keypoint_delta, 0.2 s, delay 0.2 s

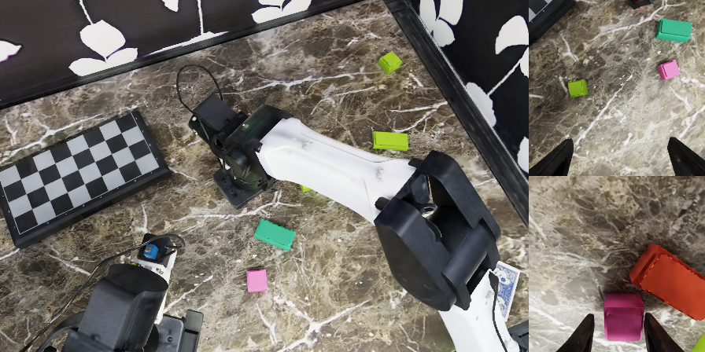R -29 739 292, -9 99 13, 80 0 60, 44. L -133 612 65, 10 90 41, 97 0 -24, 86. Camera 763, 0 92 39, 100 0 0

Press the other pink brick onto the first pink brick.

R501502504507500506491500495 L500500500504500499496500501
